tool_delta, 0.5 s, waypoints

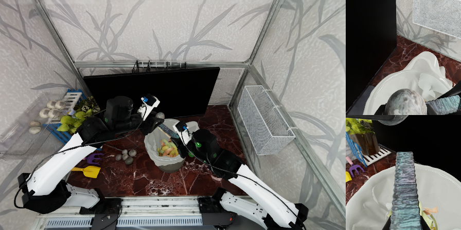R 10 551 334, -68 38 63, 68 0 73, 23. L -59 466 379, 74 43 53, 58 0 -81, 38. Camera 894, 0 76 65, 100 0 0

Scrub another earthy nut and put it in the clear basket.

R495499501500498500477 L491501499500495502462
